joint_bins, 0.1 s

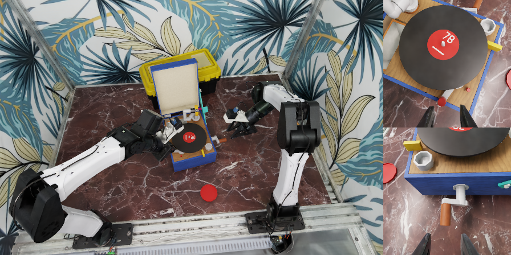R joints -2 119 89 -78 -43 -109, 333 -197 98, -21 69 -69, 97 21 -9, 36. L joints -40 81 60 -34 8 12, 263 52 147, 31 -46 -83, -82 -57 1, 32. Camera -139 -7 882, 55 -3 -84, -8 -100 -1

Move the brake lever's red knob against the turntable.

128 128 128 127 128 126 97 127 127 128 126 126 126 85
